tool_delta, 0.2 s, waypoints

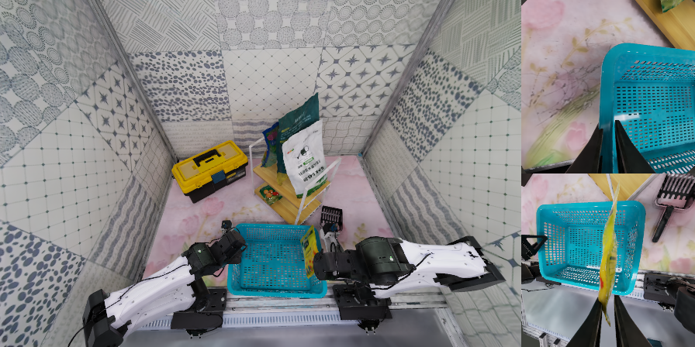R 176 655 166, -25 93 27, 97 25 6, 14. L -116 788 259, 16 87 47, 99 -17 -3, 17. Camera 894, -1 78 63, 100 1 0

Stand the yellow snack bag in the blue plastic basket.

R500500500500500500486 L473497500498487495485
